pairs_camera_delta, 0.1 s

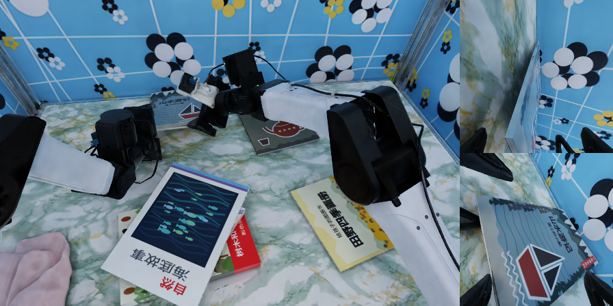R -85 -114 719, -75 2 66, 22 -93 28, 93. L -199 -72 706, 7 -51 86, -5 -86 -51, 93. Camera 542, -3 -65 -76

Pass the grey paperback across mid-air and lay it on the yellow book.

R: position x=+14 y=-26 z=-3 rotation rx=+3.8 ry=+1.6 rz=+2.3 grip=-1 | L: position x=+3 y=-13 z=+10 rotation rx=+1.1 ry=+0.5 rz=+0.8 grip=+1
